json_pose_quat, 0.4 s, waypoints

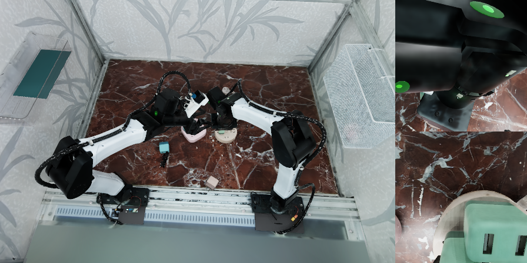R 311 -79 66, 22 1 -98, 9 -100 1, 26. L 263 -5 207, 31 -84 -45, -89 -43 19, 62. Camera -173 9 922, 47 2 -88, 5 -100 1
{"right": {"position": [0.311, -0.079, 0.066], "rotation": [0.001, 0.993, 0.047, 0.110], "gripper": 0.026}, "left": {"position": [0.263, -0.005, 0.207], "rotation": [0.344, 0.745, -0.411, 0.397], "gripper": 0.062}}

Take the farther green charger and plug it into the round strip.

{"right": {"position": [0.295, -0.092, 0.037], "rotation": [0.019, 0.995, 0.045, 0.083], "gripper": 0.000}, "left": {"rotation": [0.344, 0.745, -0.411, 0.398], "gripper": 0.064}}
